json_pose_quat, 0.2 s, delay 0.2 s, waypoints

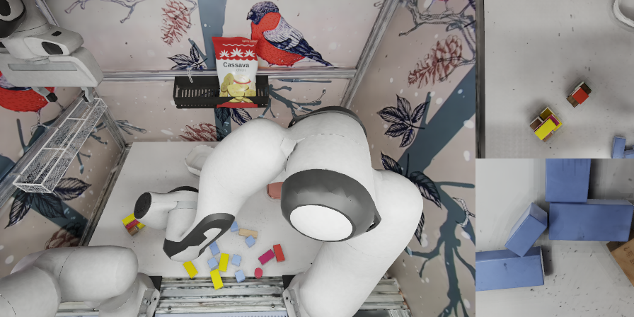R 189 79 132, 16 -37 -91, 93 36 2, 46. L 339 353 578, -3 0 -100, -1 -100 0, 78. Camera -120 -58 881, 65 0 -76, -1 -100 0
{"right": {"position": [0.189, 0.079, 0.132], "rotation": [0.175, 0.557, 0.804, -0.110], "gripper": 0.046}, "left": {"position": [0.339, 0.353, 0.578], "rotation": [0.001, -1.000, 0.007, 0.013], "gripper": 0.078}}

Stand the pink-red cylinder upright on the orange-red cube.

{"right": {"position": [0.142, 0.022, 0.141], "rotation": [0.205, 0.593, 0.762, -0.160], "gripper": 0.047}, "left": {"position": [0.338, 0.353, 0.578], "rotation": [0.001, -1.000, 0.007, 0.015]}}
